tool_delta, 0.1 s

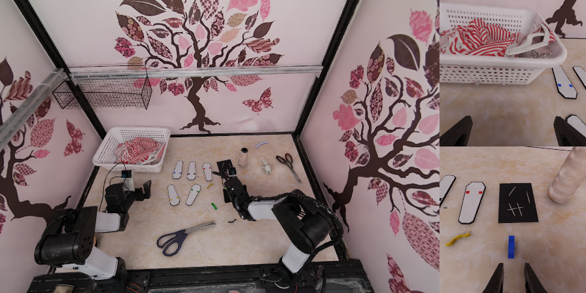R 52 837 486, -16 60 78, 98 -1 21, 25. L -372 812 492, 8 38 92, 100 -7 -6, 94. Camera 894, 0 75 66, 100 0 0

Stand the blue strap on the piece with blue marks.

R508499502499503502499
